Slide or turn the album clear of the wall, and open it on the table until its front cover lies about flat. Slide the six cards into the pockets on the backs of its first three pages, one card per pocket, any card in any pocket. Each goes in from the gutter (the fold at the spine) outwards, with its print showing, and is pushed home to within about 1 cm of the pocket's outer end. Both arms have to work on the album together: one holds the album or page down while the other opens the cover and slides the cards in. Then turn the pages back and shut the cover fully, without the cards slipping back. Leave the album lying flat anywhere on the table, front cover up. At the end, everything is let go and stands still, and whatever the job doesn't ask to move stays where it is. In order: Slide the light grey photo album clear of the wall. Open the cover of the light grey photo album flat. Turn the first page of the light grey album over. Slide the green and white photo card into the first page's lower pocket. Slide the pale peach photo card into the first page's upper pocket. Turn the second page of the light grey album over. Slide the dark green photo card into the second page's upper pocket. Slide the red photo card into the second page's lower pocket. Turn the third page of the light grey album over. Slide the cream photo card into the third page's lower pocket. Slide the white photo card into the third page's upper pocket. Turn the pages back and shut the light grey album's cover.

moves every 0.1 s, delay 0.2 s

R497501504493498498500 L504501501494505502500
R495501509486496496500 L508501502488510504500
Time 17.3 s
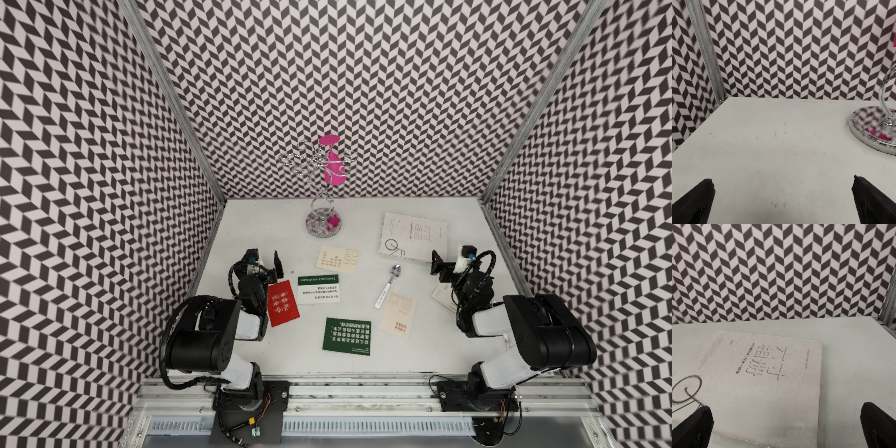C551 R590690372495512599600504504093 L437689371486511598599501514093

R488499520481495495500 L518500505484514506500
R482502528477493494500 L525499508482517507500
R478515531472493493500 L534510508479518508493
R475525530470493493500 L539519506476517508493
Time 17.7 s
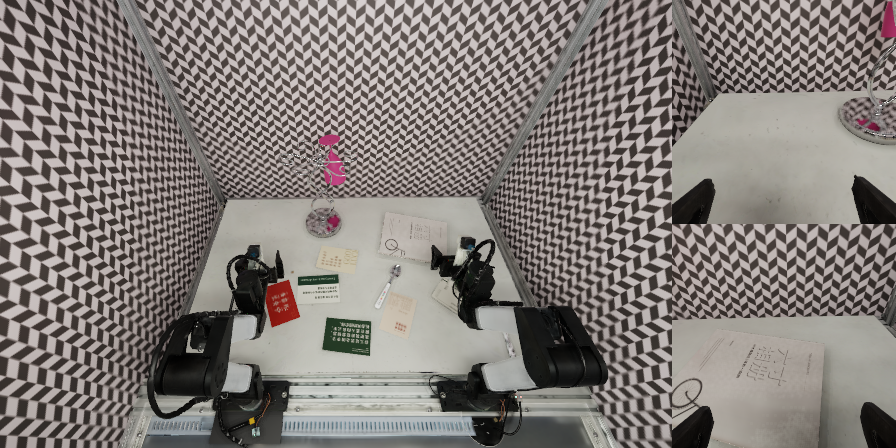C551 R589686377494520598600502506093 L440687372493518598600504506093

R480529520474494494500 L534518503480514507495
R482530519474495494500 L535513504482513507494
R482525521475495493500 L536510505483513507495
R483517521480495494500 L534507506486512506500
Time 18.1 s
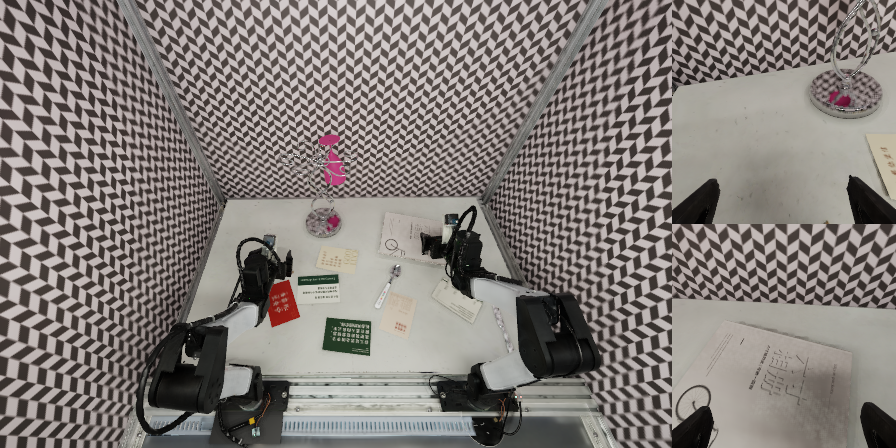C551 R582687389489540591599499513093 L450690374506537593599509490085

R484514519481495494500 L535509507486512506494
R486518515479495494500 L536512506485511507494
R487518514480496494500 L536510506486511506500
R489518509480495494500 L538507507486511506495
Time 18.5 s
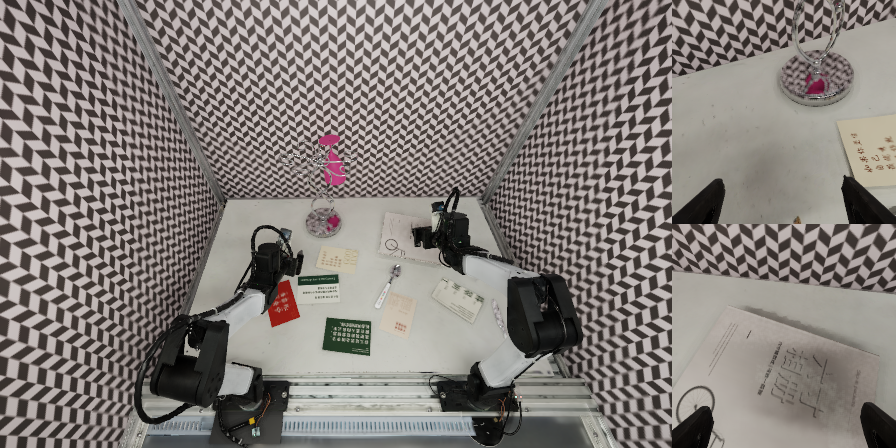C551 R577690397486556581598498518093 L461692377515550585597512476078

R492520502479495494500 L537507507485511507495
R494520500480495494500 L535507507486511506500
R496516496485496496500 L536509506485512507495
R497513492490497497500 L537512504484513507495
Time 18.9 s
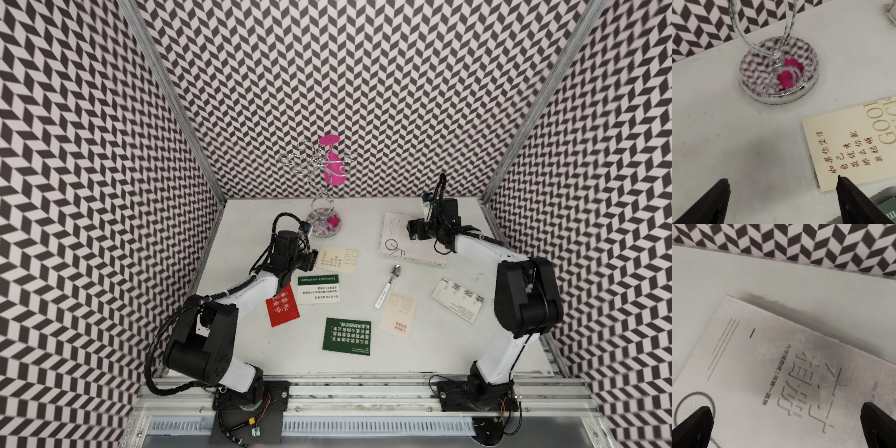C551 R574693403487569571598497521093 L474694380522562576592512464072

R497510492493497498500 L533511503486512506500
R497506496496498498500 L532511501485512506500
R496504498498498499500 L528511499485512506500
R496502500 L528509501486512505500
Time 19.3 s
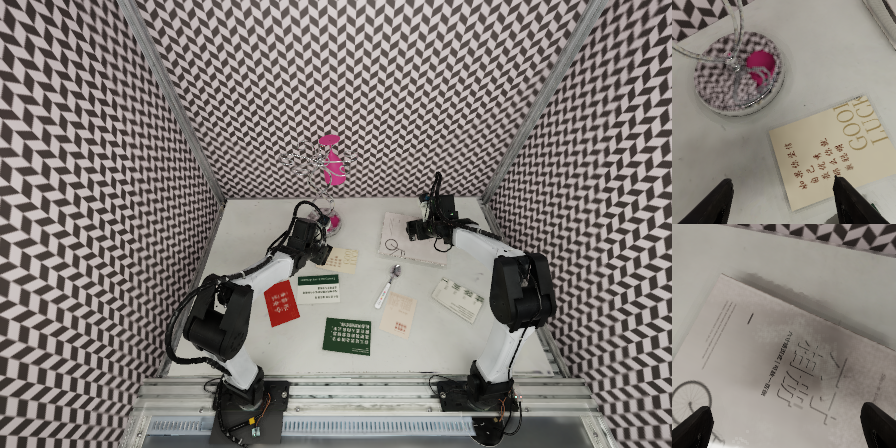C551 R574696402488576564597497523093 L486696383526572564587511452068

R497501501 L524510498486512505500
R498501501 L519511496486511505500
L515510495487511505500
L513508495489510504500
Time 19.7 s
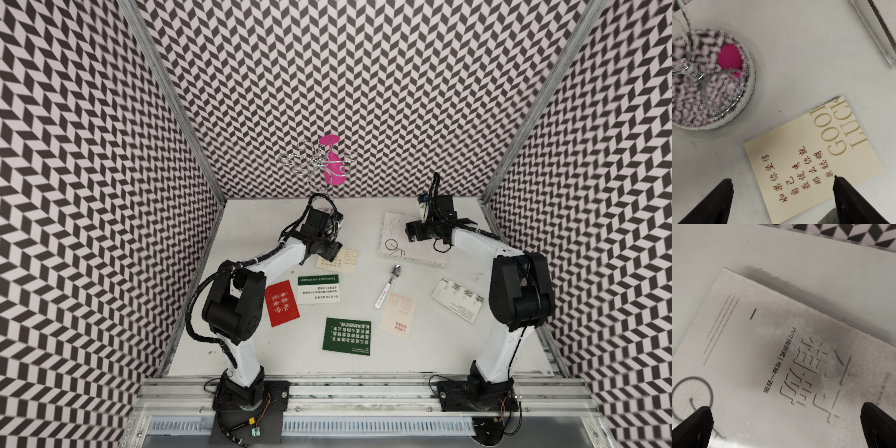C551 R573696402487577563597496524093 L494698385528581552582509443068

L511507494491508503500
L510508494490509503500
L509508494489510504500
L509509495488512504500
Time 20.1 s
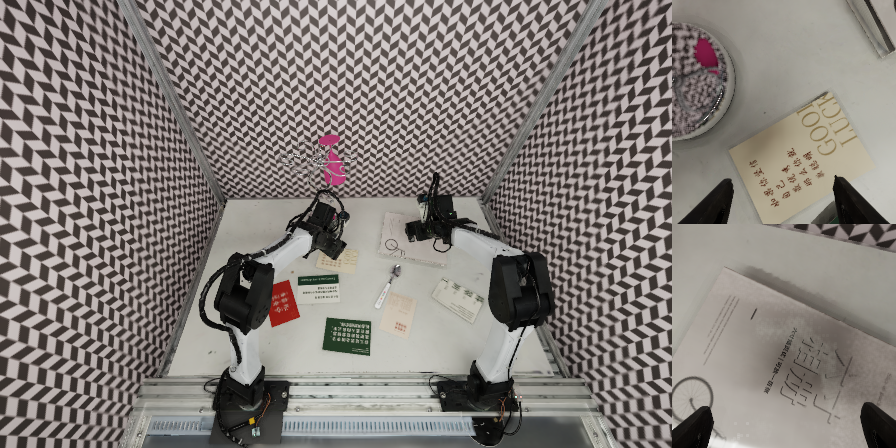C551 R573696402487577562597496525093 L497700386528586543577506437068

L507509494488511504500
L504507492491508503500
L502505491493506502500
L501503492495504501500
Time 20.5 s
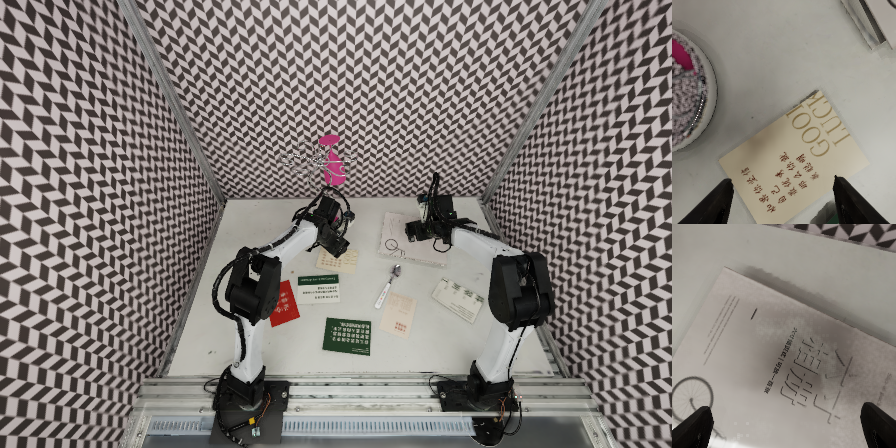C551 R573696402487577562597496525093 L500702386529590533572503430068

L502501496497503500500
L502501498498502499500
L502501498
L502501499
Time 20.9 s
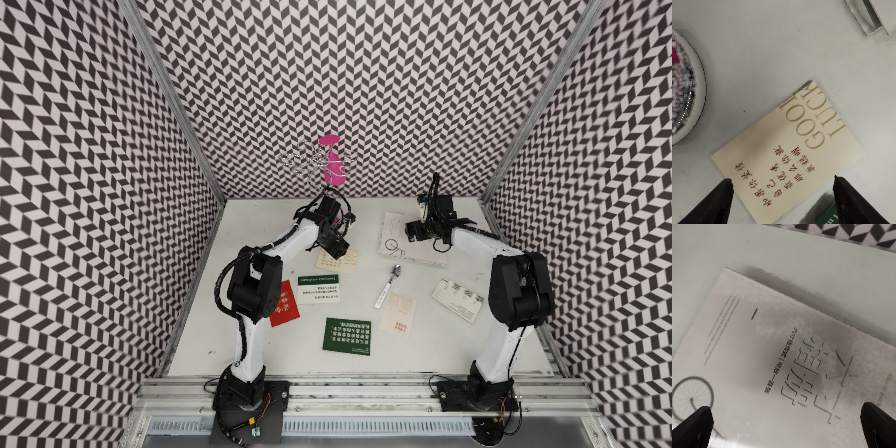C551 R573696402487577562597496525093 L499703384528592529570501429068

hold
hold
hold
hold
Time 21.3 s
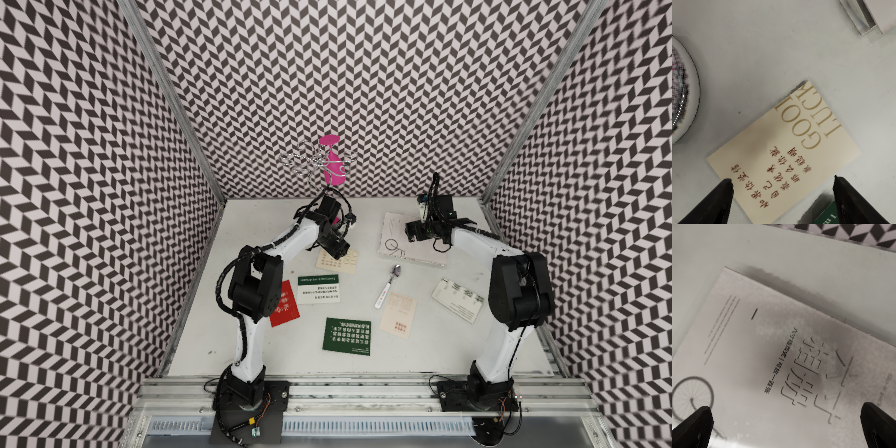C551 R573696402487577562597496525093 L500703384529592527569500428068

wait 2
R498508501 L500515501
R497518501 L500530502
R496522501 L500537502
R496532498 L500541500
R496537497 L501536502
